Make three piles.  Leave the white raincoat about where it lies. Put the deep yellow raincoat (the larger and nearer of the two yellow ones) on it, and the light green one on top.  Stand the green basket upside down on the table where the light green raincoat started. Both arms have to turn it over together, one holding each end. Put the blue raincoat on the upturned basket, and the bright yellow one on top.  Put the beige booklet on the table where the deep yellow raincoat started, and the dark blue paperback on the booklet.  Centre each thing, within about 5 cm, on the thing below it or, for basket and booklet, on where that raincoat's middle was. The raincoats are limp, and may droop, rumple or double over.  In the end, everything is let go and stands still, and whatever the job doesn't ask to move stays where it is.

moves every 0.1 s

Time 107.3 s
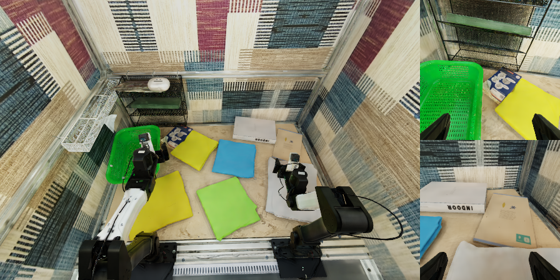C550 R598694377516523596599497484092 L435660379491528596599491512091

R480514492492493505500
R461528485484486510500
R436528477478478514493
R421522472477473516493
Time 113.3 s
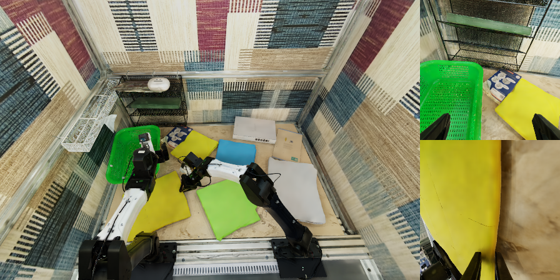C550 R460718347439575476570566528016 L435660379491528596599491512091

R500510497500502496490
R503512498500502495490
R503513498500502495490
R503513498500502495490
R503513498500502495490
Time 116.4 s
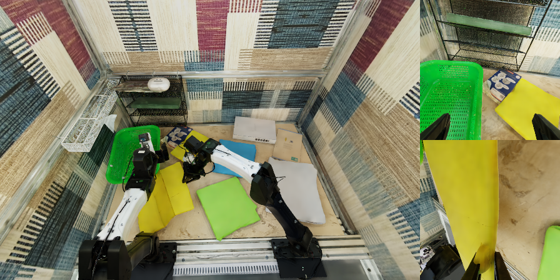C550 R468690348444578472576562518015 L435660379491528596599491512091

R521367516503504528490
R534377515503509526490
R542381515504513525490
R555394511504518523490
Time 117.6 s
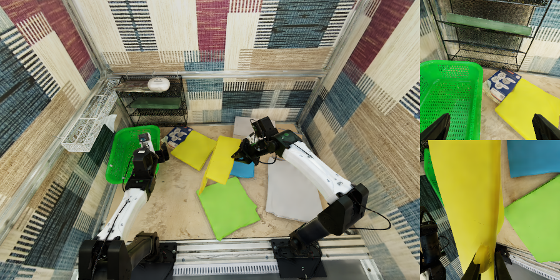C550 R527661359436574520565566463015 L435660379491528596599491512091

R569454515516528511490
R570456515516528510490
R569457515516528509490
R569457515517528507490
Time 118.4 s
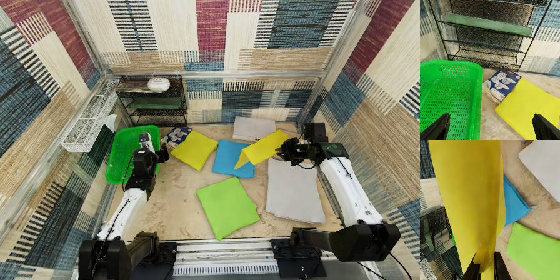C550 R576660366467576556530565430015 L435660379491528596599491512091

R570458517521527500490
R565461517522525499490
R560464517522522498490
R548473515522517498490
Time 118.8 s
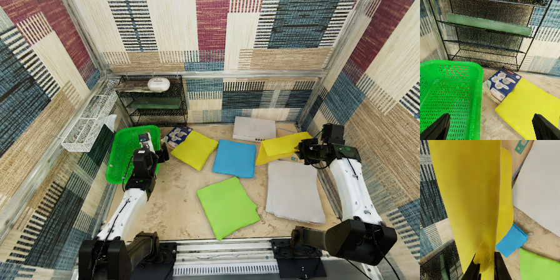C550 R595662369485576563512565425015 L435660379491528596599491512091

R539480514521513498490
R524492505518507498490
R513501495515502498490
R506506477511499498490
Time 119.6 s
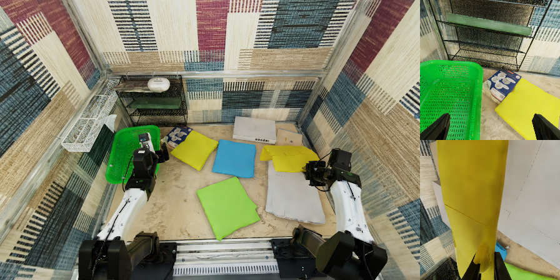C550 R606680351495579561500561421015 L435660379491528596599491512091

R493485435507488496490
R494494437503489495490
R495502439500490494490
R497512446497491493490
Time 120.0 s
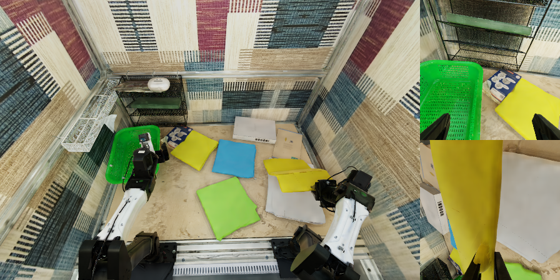C550 R609683329496584554500554416015 L435660379491528596599491512091

R499518452496492493490
R498523462497492494490
R498527469497493494490
R497525479499493494490
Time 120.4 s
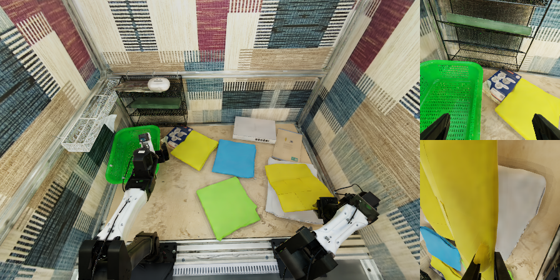C550 R610695314495591541499541409015 L435660379491528596599491512091

R498520486501495494490
R500511495505496493490
R502505501507497493490
R504498506509497493490
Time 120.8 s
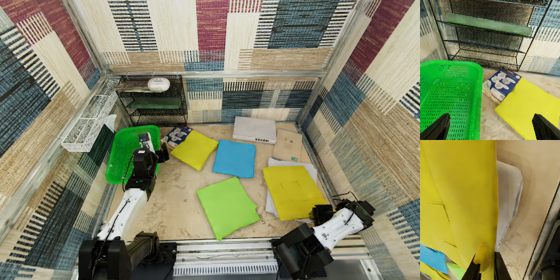C550 R607702309491593535500536407015 L435660379491528596599491512091

R506493509510498492490
R506491510510498492536
R506490510510499492536
R505490510510499493528
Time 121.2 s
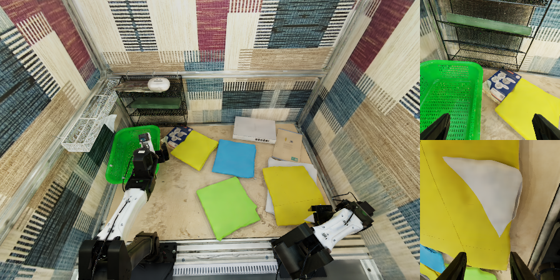C550 R608703309492593536501536407050 L435660379491528596599491512091

R505490509510499493500
R504491509509499495500
R502494508507499497500
R501496506504499499500
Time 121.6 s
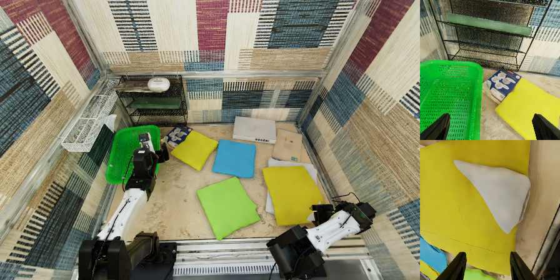C550 R609701310497591542504542409050 L435660379491528596599491512091

R500498503
hold
hold
hold
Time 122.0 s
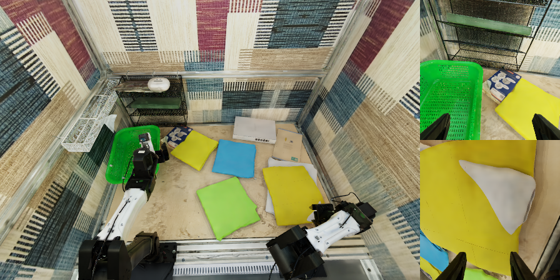C550 R609700311497590543505543410050 L435660379491528596599491512091

hold
R496493486489500502500
R492485473478500504500
R498467491479492504500
R505455512484484504500
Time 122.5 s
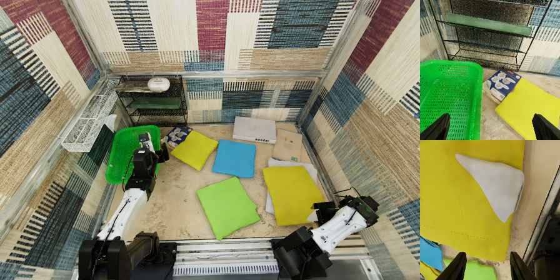C550 R608694310493594532511533406050 L435660379491528596599491512091

R503470539484473508500
R498489554481467510500
R492505565478464506500
R496508569478466499500
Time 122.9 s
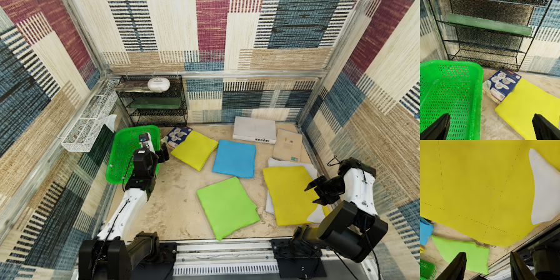C550 R607690330473596507547519414050 L435660379491528596599491512091

R501504575484469489505
R504503577488472483505
R503505577491475479500
R504506575493477477500
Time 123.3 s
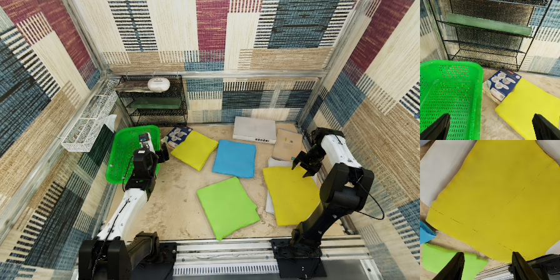C550 R605692357483598493573508432054 L435660379491528596599491512091

R505506576497479475500
R507507577500481473500
R506507578504482473500
R504507580508483473500
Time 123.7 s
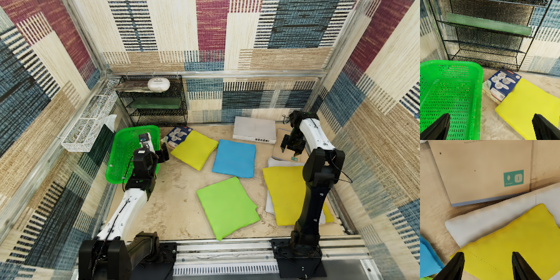C550 R603695390509600500587492452054 L435660379491528596599491512091

R504508572510486476505
R504508565511489478505
R505507550509493482500
R505507541509496485500
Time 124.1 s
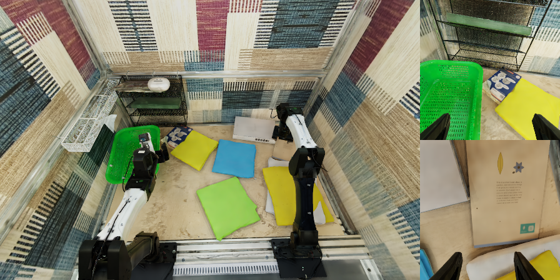C550 R601697411523596515591484461059 L435660379491528596599491512091

R506506522504498489500
R507505510501500492500
R507503504500501493500
R507504500499501494500
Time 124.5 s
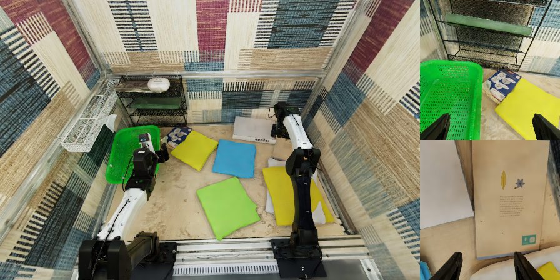C550 R602697415527594519591482462059 L435660379491528596599491512091

R506505499498501495500
R505505499498501495500
R504504499499501496500
R503504499499501497500
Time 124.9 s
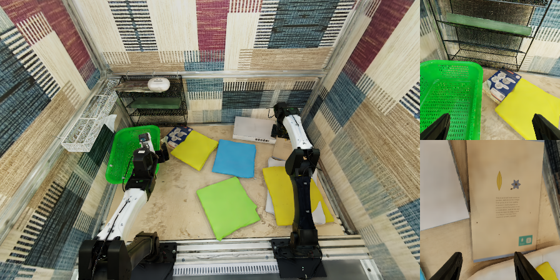C550 R603698415530594518590478462059 L435660379491528596599491512091

R501503499
hold
hold
hold
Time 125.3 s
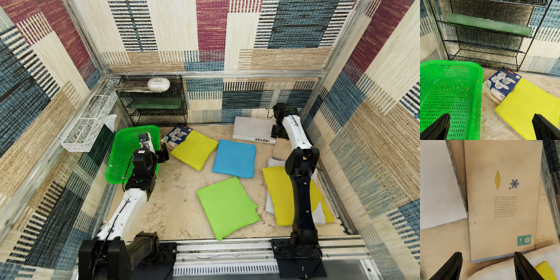C550 R603698415532593517590476462059 L435660379491528596599491512091

hold
R497514510504500500500
R494527520509499500500
R491538517508499500500
R490529516509498500500
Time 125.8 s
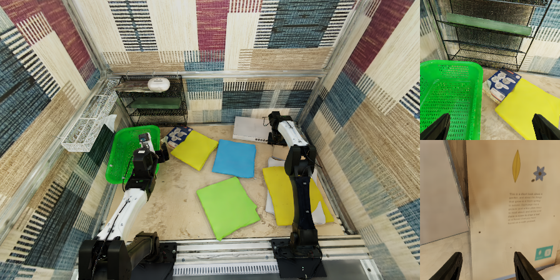C550 R602716414532594512590474465059 L435660379491528596599491512091

R492508518512499500500
R496499518512500500500
R500500500500500500500
R500500500500500500500
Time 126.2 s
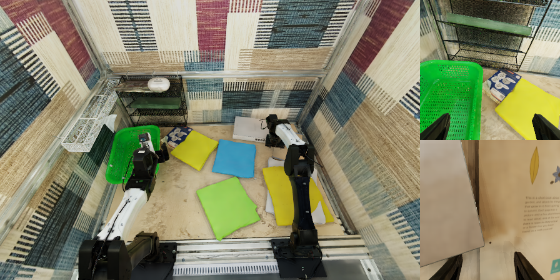C550 R600719415533593515590474465059 L435660379491528596599491512091

hold
hold
hold
hold
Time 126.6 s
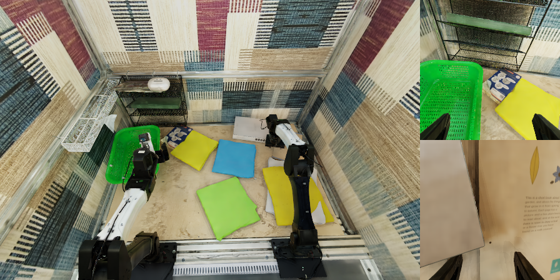C550 R600719415533593515590474465059 L435660379491528596599491512091

hold
hold
hold
hold
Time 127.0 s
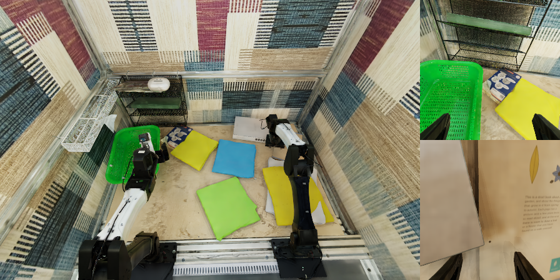C550 R600719415533593514590474465059 L435660379491528596599491512091

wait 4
R499499507505500501500
R499499513510501501500
R499503510509500501500
R499506506506500501500
R502507504503499501500
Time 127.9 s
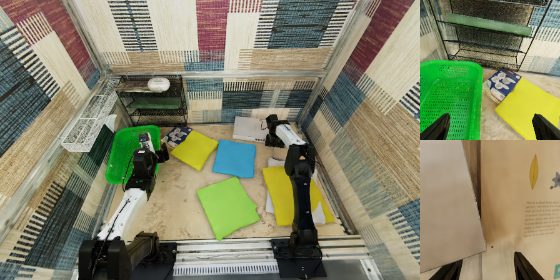C550 R600719417533593519590476464059 L435660379491528596599491512091

R504508502501498502500
R511508498500496502500
R516508496498494502500
R522507494497493502500
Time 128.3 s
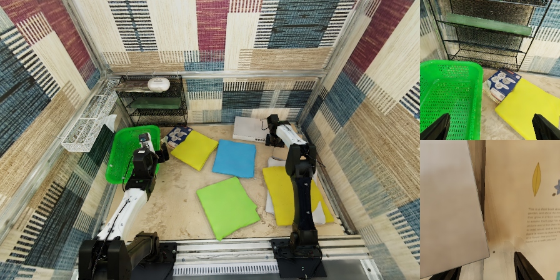C550 R601719418531592523592478467059 L435660379491528596599491512091

R528507493496493501500
R530507490496493500500
R529507489495492500500
R528507488494491500500
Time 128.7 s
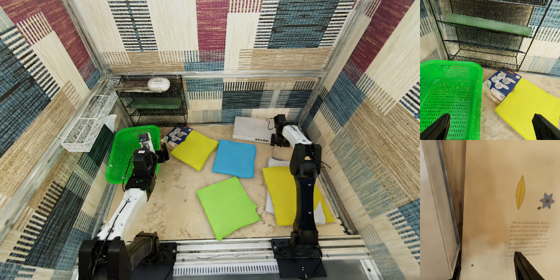C550 R608719419528593525594479472059 L435660379491528596599491512091

R528506488494491500500
R530506487494491499500
R532506487495491499500
R533506487495491499500
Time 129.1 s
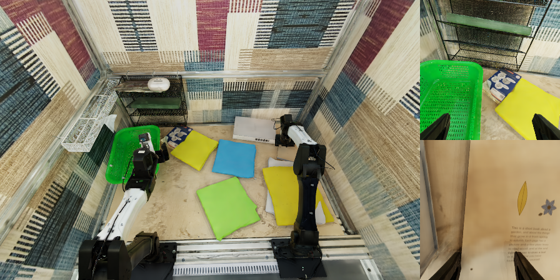C550 R614719419525593526596480480059 L435660379491528596599491512091

R533506487495491499500
R532506488494491499500
R530506488495491499500
R528506490495490499500
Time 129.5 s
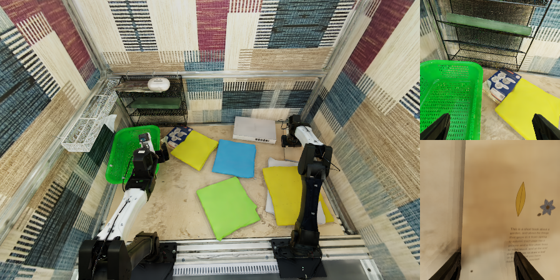C550 R623719418523594526597479488059 L435660379491528596599491512091

R526506492496490499500
R526506494496491499500
R527505496497492500500
R523505497498494500500
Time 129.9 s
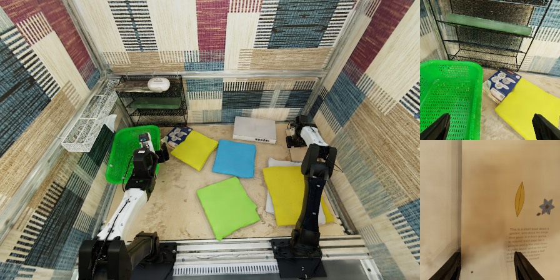C550 R629719417522594525597478494059 L435660379491528596599491512091

R518505496498495500500
R513505496498495500500
R510505497498495500500
R510505497499496500500
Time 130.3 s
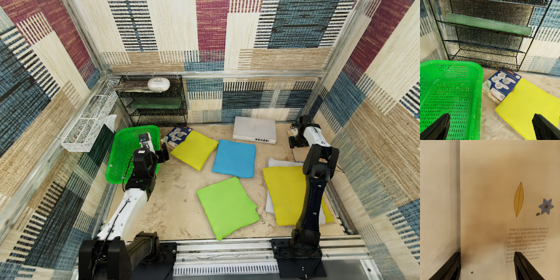C550 R633719417521594526598478498059 L435660379491528596599491512091

R512504497499496500500
R513505495498497501500
R514505493497498501500
R509497498499499500500
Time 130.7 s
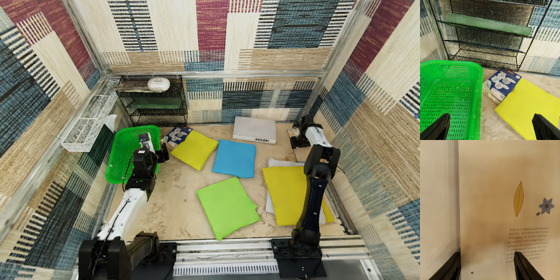C550 R635719416520595525598479501059 L435660379491528596599491512091

R503488502502498499500
R501485494501498500500
R501482485
R502482485
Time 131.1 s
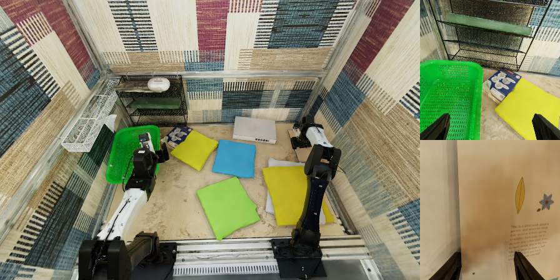C550 R635719414520595524598479502059 L435660379491528596599491512091

R502482488
R503482497
R503483499503500499500
R502483499503500499500
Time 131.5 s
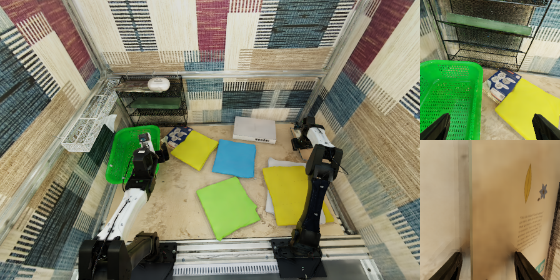C550 R635719412520595523598479502059 L435660379491528596599491512091

R502483499503500500500
R501483500503500500500
R502486501503499500500
R501492500
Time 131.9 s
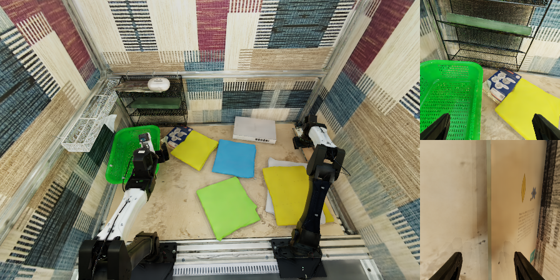C550 R636714412521594525598478502059 L435660379491528596599491512091

hold
R499504500
R499504501
R499503502
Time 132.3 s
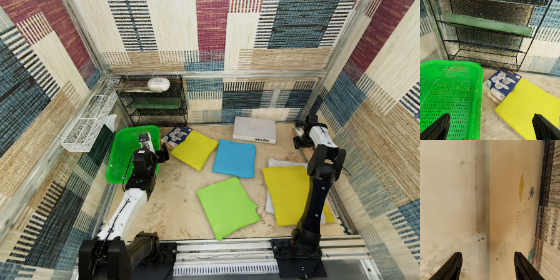C550 R636714412521594525598478502059 L435660379491528596599491512091

R499503501
R500503501
R500503501
R500503501
R500503501
R500502501
R502497503502503480500
R503491506504505461500
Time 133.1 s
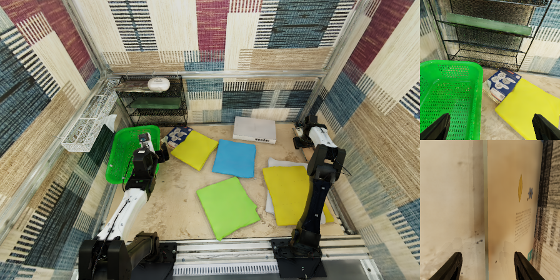C550 R637714412522594526597477502059 L435660379491528596599491512091

R501486505504505451500
R496471512508503448500
R496476508506502454500
R498485500503502460500
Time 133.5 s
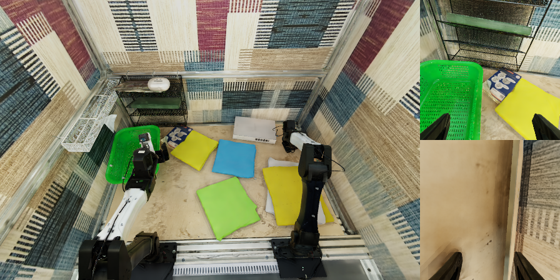C550 R630715413563573527575434505059 L435660379491528596599491512091

R503489499502502471500
R506492500502501480500
R516493500502502487500
R523494499501502491500
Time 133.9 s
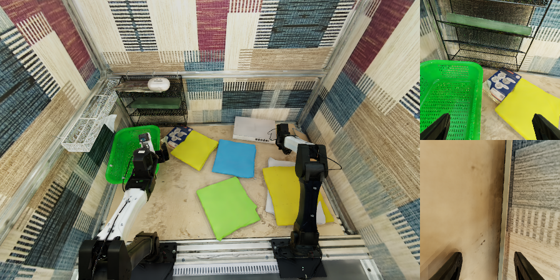C550 R631714414574561529562422506059 L435660379491528596599491512091

R529495499501502493500
R532497498501503493500
R532499496500503494500
R529501496500503495500
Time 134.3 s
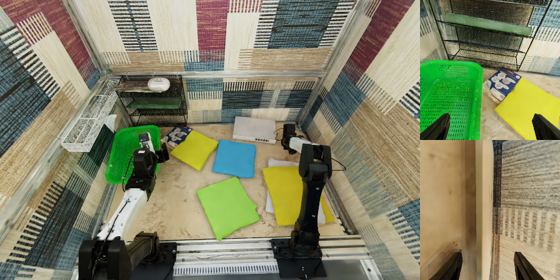C550 R640713413576558529559420504059 L435660379491528596599491512091

R518503496500503496493
R509506497500502497493
R500510498499501497483
R497513497499501497487
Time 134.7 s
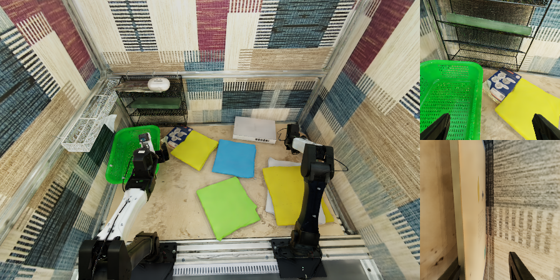C550 R644713413577557528558419502044 L435660379491528596599491512091

R496515497498501498480
R494516497498501498487
R495515497498502498466
R497512497499502498472
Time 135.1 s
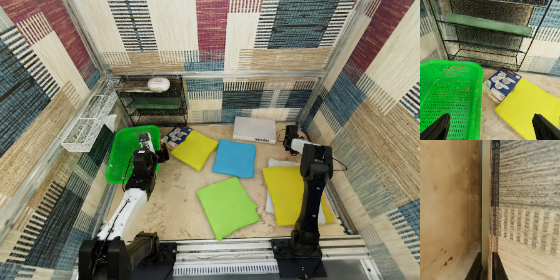C550 R643715413577557528559419503008 L435660379491528596599491512091

R499509497499502498490
R499509497497501497495
R499509497497501497496
R499509497497501497495
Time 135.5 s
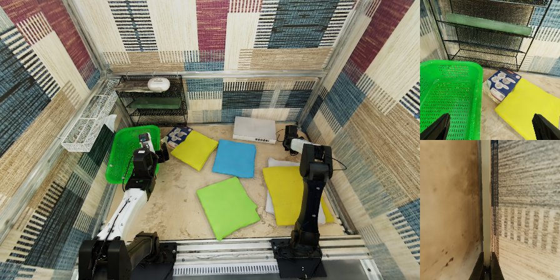C550 R642715413578556528558419501005 L435660379491528596599491512091

R500509497497501498496
R501508497
R501507497
R500506497
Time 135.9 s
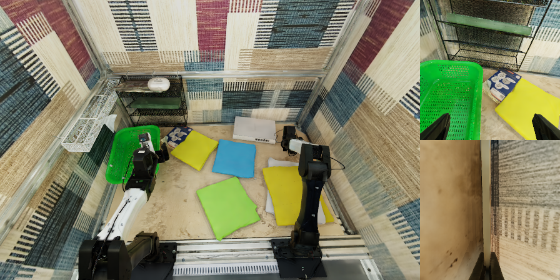C550 R642715413579554528556417501005 L435660379491528596599491512091

R500506497
R500506497
R500506497
R500505497
R500505497
R500505497
R500505498
R500505498
R500504498
R500503498
R500503498
R500503498
R500503498
R500503498
R500503498
R500503498
R500503498
R500503498
R494489496498501495496
R488475494498502489496
R477459496499501484496
R469443496500500479496
R454425500504496475496
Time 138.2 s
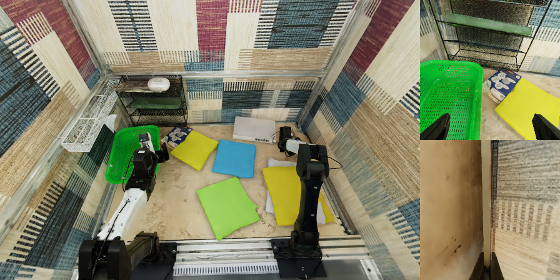C550 R640714410584549523549413506005 L435660379491528596599491512091

R442408505508491475496
R429396512513485477496
R421389520520480479496
R417395513524473484495
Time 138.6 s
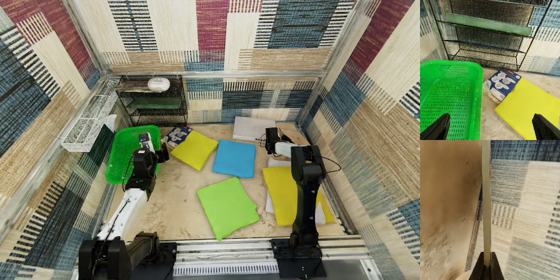C550 R618702410586534538526407525005 L435660379491528596599491512091

R418401501527469489495
R422409490528465496495
R422414489528462501495
R419422488527458505495
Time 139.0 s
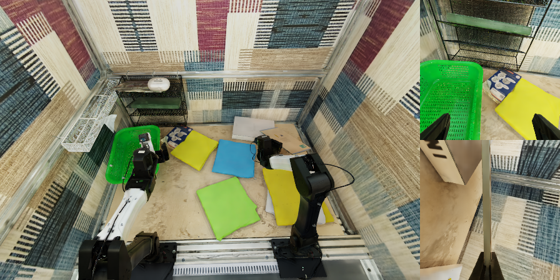C550 R596694403568530567510406532005 L435660379491528596599491512091

R416428487525456507495
R414432485524454509495
R415432484523454511495
R416431481523455512495
